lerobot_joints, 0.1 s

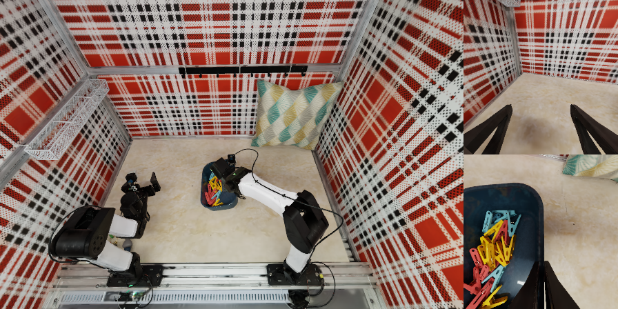R joints 44 98 76 -44 27 33, 344 -87 138, 57 -8 -82, 3 -99 12, 5. L joints -1 89 11 76 -14 -2, 365 332 149, 98 21 -5, 21 -98 3, 87. Camera -124 -75 889, 64 0 -77, 0 -100 -1
{"right_j1.pos": 43.7, "right_j2.pos": 98.2, "right_j3.pos": 75.7, "right_j4.pos": -43.6, "right_j5.pos": 27.4, "right_j6.pos": 33.5, "right_grip.pos": 6, "left_j1.pos": -1.3, "left_j2.pos": 88.9, "left_j3.pos": 10.7, "left_j4.pos": 75.9, "left_j5.pos": -13.7, "left_j6.pos": -1.9, "left_grip.pos": 100}

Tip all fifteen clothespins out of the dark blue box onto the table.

{"right_j1.pos": 41.8, "right_j2.pos": 86.8, "right_j3.pos": 69.2, "right_j4.pos": -45.0, "right_j5.pos": 27.8, "right_j6.pos": 7.0, "right_grip.pos": 0, "left_j1.pos": -1.3, "left_j2.pos": 88.9, "left_j3.pos": 10.7, "left_j4.pos": 75.9, "left_j5.pos": -13.7, "left_j6.pos": -1.9, "left_grip.pos": 100}
